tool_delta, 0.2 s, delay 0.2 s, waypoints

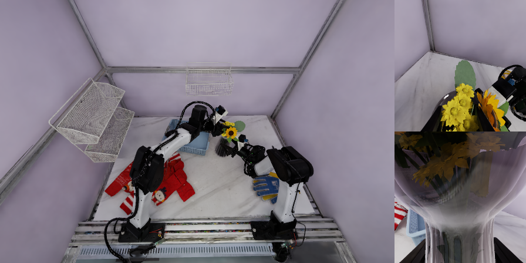R 173 669 479, -76 -6 65, 65 0 76, 72. L 159 552 491, 94 26 22, 25 -9 -96, 36. Camera 795, 0 77 63, 100 -1 0

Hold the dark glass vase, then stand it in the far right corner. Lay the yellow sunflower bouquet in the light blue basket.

R498500502499499500491 L500501503502501499476
